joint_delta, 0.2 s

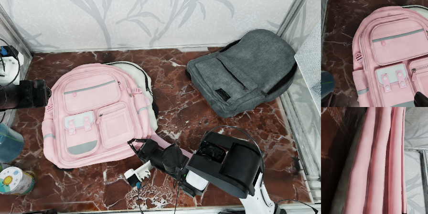R joints 56 122 31 82 0 -91, 250 70 71, 55 82 -16, 8 14 99, 44. L joints 5 77 86 -64 2 2, 329 325 284, 56 2 -83, 4 -100 0, 89. Camera -7 -26 789, 48 0 -87, -4 -100 -2

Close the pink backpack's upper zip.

R635506506573749510456 L488498491508495491499
